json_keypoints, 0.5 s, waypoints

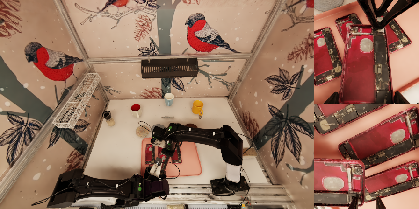R 196 7 87, 1 3 -100, 87 -49 -1, 22. L 103 84 79, 62 -35 -70, -50 -87 -1, 66. Camera -104 80 863, 67 -4 -74, -11 -99 -4
{"right": {"points": [195.4, 3.7, 206.5, 178.1, 17.3, 86.7, 214.5, -3.1, 86.4]}, "left": {"points": [27.9, 125.4, 163.2, 81.3, 46.3, 78.7, 124.0, 120.8, 79.5]}}

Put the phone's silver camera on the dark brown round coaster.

{"right": {"points": [182.3, 7.9, 213.1, 169.6, 26.2, 93.4, 205.2, 5.0, 93.6]}, "left": {"points": [28.1, 126.8, 162.3, 90.7, 64.5, 78.0, 113.4, 103.7, 78.0]}}
